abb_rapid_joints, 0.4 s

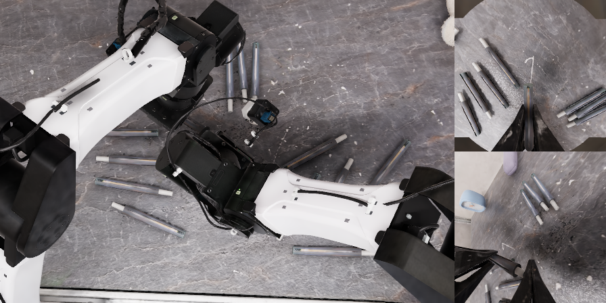R joints 60 111 61 -5 35 89, 304 30 60, 73 12 -67, -40 -73 -56, 0. L joints -37 122 97 -67 -16 -92, 351 99 78, 14 22 -96, 82 -57 -1, 13. Camera 6 13 838, 33 -1 -94, -2 -100 0
T_ROB_R: MoveAbsJ [60.1,111.0,61.3,-5.2,34.8,88.5], vmax, fine, tool0;
T_ROB_R: g_MoveTo 0.0;
T_ROB_L: MoveAbsJ [-36.6,121.8,97.1,-66.7,-15.6,-91.9], vmax, fine, tool0;
T_ROB_L: g_MoveTo 13.0;

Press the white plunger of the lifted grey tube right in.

T_ROB_R: MoveAbsJ [61.2,93.7,42.0,-4.6,34.0,86.0], vmax, fine, tool0;
T_ROB_L: MoveAbsJ [-36.8,121.9,97.5,-67.0,-14.7,-91.9], vmax, fine, tool0;
T_ROB_L: g_MoveTo 0.0;
